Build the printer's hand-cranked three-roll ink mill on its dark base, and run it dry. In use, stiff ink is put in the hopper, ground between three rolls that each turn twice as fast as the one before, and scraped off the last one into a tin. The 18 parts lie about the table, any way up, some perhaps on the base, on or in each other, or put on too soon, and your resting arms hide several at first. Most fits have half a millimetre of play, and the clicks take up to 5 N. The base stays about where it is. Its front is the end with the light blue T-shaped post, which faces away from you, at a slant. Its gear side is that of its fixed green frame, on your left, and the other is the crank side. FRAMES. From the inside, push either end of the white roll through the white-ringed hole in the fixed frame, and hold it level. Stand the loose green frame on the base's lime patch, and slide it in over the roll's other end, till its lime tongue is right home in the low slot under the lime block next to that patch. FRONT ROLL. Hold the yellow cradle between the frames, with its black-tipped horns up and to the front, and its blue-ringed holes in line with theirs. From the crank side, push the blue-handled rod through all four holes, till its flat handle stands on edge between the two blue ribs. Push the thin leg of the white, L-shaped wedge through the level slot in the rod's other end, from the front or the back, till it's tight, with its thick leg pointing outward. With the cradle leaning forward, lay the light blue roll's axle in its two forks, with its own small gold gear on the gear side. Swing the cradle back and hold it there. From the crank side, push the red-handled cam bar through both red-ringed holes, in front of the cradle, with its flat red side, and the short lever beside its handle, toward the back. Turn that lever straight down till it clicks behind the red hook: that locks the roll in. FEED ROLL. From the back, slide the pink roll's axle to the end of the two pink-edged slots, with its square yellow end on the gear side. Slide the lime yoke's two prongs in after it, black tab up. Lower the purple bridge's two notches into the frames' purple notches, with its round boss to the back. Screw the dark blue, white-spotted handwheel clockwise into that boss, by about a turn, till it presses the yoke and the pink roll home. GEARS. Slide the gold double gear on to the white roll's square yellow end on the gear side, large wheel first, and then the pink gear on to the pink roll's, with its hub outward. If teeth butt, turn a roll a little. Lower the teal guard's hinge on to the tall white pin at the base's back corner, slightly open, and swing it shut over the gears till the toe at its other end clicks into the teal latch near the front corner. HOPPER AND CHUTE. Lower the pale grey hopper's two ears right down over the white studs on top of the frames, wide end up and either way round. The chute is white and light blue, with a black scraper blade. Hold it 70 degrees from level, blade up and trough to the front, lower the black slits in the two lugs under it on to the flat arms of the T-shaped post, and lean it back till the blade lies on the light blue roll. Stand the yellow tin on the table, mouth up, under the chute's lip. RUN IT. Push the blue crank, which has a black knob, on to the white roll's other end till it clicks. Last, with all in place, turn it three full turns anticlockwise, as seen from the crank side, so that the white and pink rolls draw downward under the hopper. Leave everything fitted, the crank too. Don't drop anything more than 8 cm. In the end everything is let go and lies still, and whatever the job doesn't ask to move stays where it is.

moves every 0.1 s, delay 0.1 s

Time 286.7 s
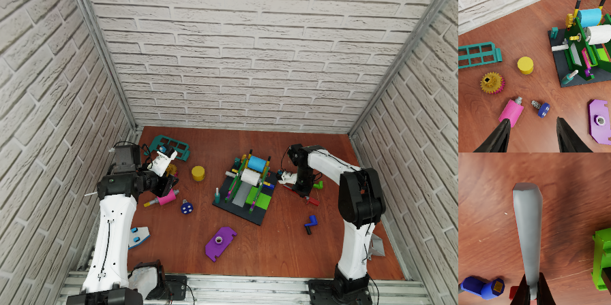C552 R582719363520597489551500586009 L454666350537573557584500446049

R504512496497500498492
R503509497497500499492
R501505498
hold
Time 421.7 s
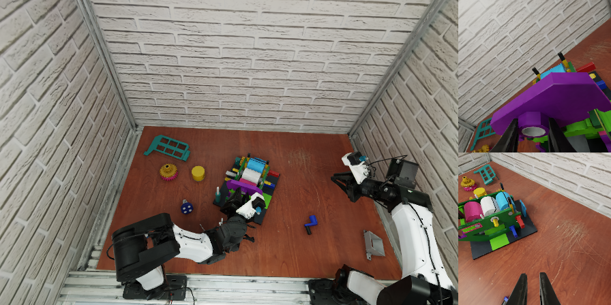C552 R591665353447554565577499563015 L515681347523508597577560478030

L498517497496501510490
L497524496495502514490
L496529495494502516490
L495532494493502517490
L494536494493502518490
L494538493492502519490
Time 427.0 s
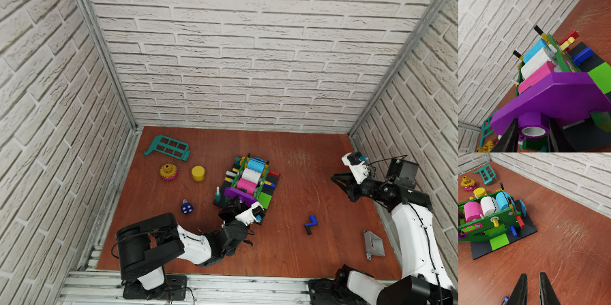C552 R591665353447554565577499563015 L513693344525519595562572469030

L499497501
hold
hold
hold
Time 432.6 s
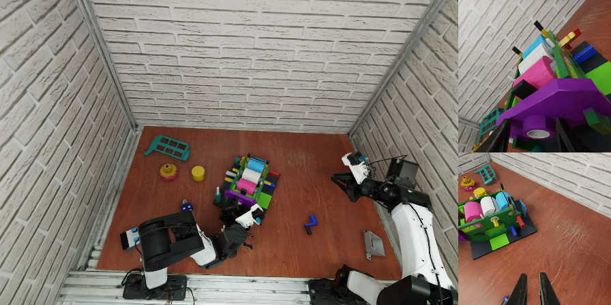C552 R591665353447554565577499563015 L514697344522515596565572474049

L490481464
L496479478496498504460
L503484489493499508460
L515491505490500512470
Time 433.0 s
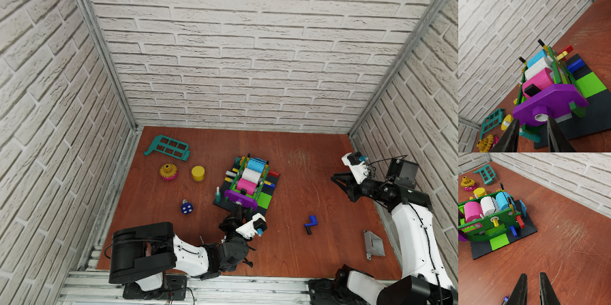C552 R591665353447554565577499563015 L515687333526513596567568472020

L524496513487503514491
L518505512488504514500
L517509517485505514500
L519513519482506515500
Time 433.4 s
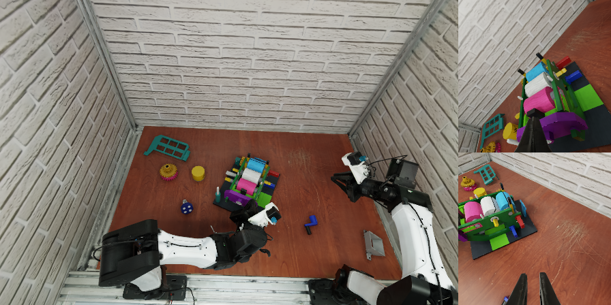C552 R591665353447554565577499563015 L523680337525522594564569467000

L518511517483505513500
L516510519480506512500
L513514520476506513500
L508515523472505513500
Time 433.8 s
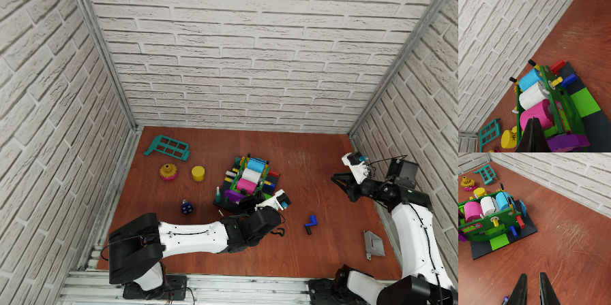C552 R591665353447554565577499563015 L530677345526536590558569456000

L503516519469504512500
L494522509467504511500
L488525503465503511500
L482528496465501510500
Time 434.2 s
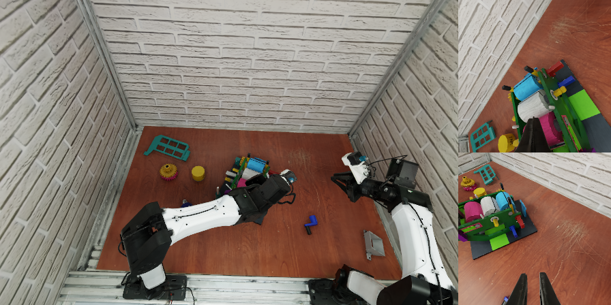C552 R591665353447554565577499563015 L534674355525554581554561442000

L479527491465499509500
L476526485465497507500
L474524482465496506500
L473522479466495506500
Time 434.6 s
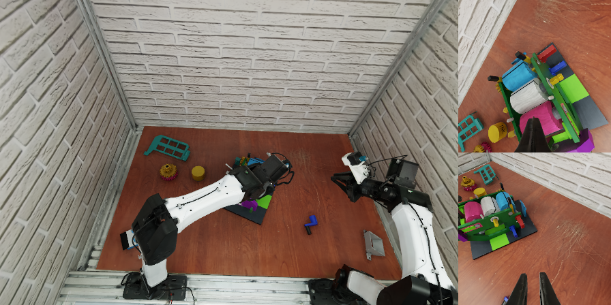C552 R591665353447554565577499563015 L530677358521577561554543427000

L472520476466494505500
L472518473467493505500
L472516471467492505500
L472515469468491504500
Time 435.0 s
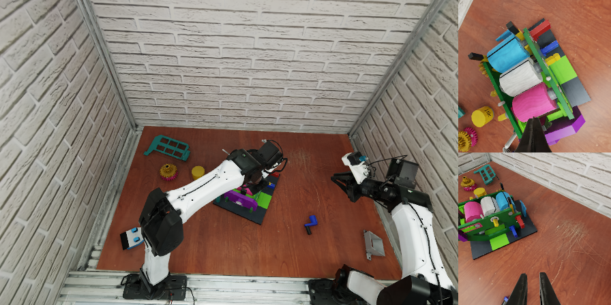C552 R591665353447554565577499563015 L524678356516590540558524422000

L473514469469490504500
L477513471474492504500
L483514476480494504500
L488516479485496503500
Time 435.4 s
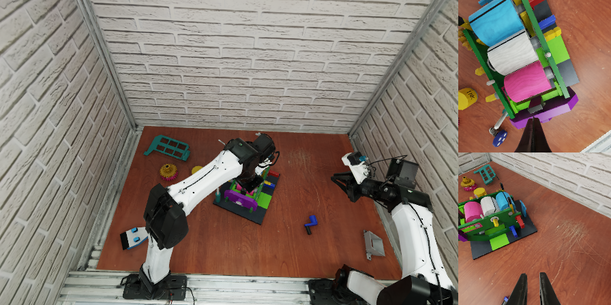C552 R591665353447554565577499563015 L518680352512597522565509424000

L490516483487497503500
L490518485489498503500
L489520486489498504500
L489521486489498504500
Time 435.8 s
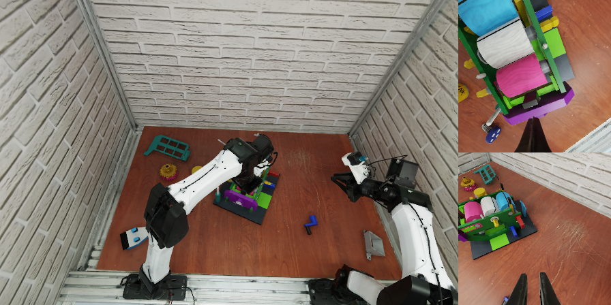C552 R591665353447554565577499563015 L517682350512598516566504425000

L491518488491498503500
L491515490492498503500
L492513490493498503500
L493509491493498502500
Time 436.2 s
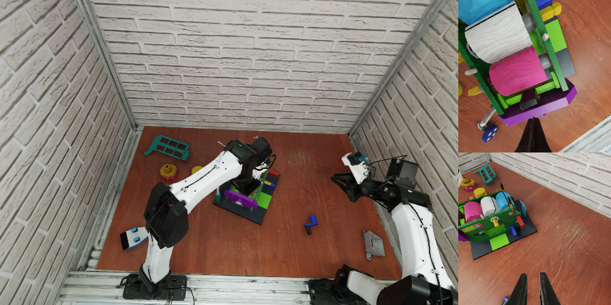C552 R591665353447554565577499563015 L517684349511599513567503426000

L493510491493499502500
L493510491493499502500
L493510491494499503500
L493508492494499503500
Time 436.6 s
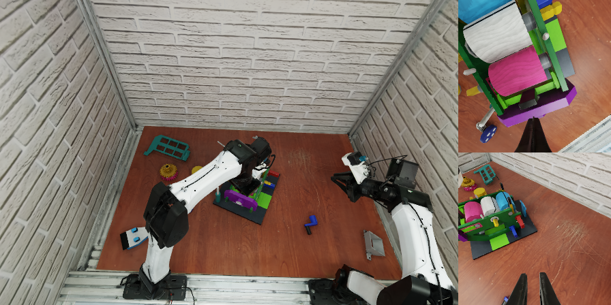C552 R591665353447554565577499563015 L516685349511599512567501426000

L495506493496500502500
L496504495497500502500
L497502497
hold
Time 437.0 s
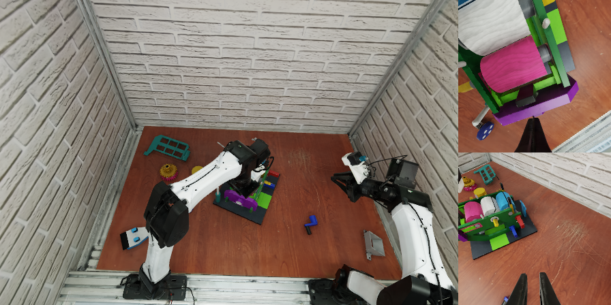C552 R591665353447554565577499563015 L515687347509599508568500426000

hold
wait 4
L499485501501499500500
L497471501501498500500
L487465504503490500540
